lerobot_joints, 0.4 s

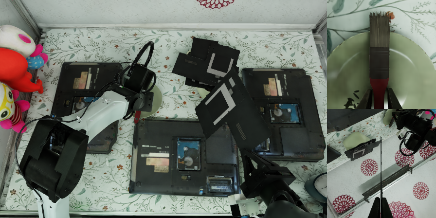R joints 74 35 46 -51 48 -112, 166 -170 270, 86 29 -41, -3 85 53, 2. L joints -30 122 82 -26 -8 -17, 430 85 25, 41 -8 -91, -20 -98 0, 20. Camera 54 23 821, 39 -2 -92, -5 -100 0
{"right_j1.pos": 73.6, "right_j2.pos": 35.2, "right_j3.pos": 46.2, "right_j4.pos": -51.1, "right_j5.pos": 47.6, "right_j6.pos": -112.2, "right_grip.pos": 2, "left_j1.pos": -29.8, "left_j2.pos": 122.3, "left_j3.pos": 82.0, "left_j4.pos": -26.3, "left_j5.pos": -7.8, "left_j6.pos": -16.8, "left_grip.pos": 22}

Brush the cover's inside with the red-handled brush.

{"right_j1.pos": 73.6, "right_j2.pos": 35.2, "right_j3.pos": 46.2, "right_j4.pos": -51.1, "right_j5.pos": 47.6, "right_j6.pos": -112.2, "right_grip.pos": 0, "left_j1.pos": -29.7, "left_j2.pos": 121.1, "left_j3.pos": 82.2, "left_j4.pos": -28.0, "left_j5.pos": -7.5, "left_j6.pos": -16.9, "left_grip.pos": 38}
